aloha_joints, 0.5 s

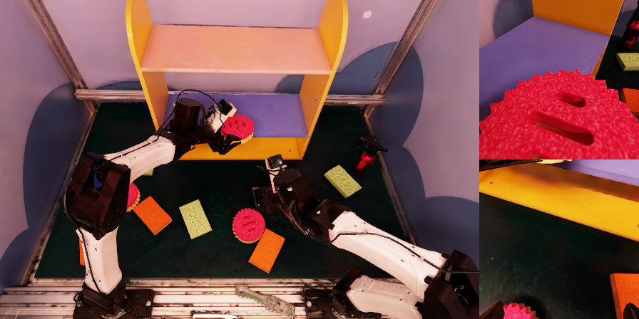R joints 42 68 39 -11 16 12, 288 -115 155, 73 27 -62, 36 -93 2, 97. L joints -24 115 82 5 33 16, 470 -4 181, 44 -80 -41, -87 -49 1, 85. Camera -104 -4 857, 57 -2 -82, 0 -100 3
[-0.413, 1.999, 1.424, 0.081, 0.573, 0.274, 0.86, 0.732, 1.186, 0.683, -0.199, 0.275, 0.207, 1.00]

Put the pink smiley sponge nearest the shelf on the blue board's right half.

[-0.410, 2.057, 1.467, 0.140, 0.551, 0.254, 0.72, 0.937, 1.405, 0.727, 0.006, 0.482, 0.344, 1.00]
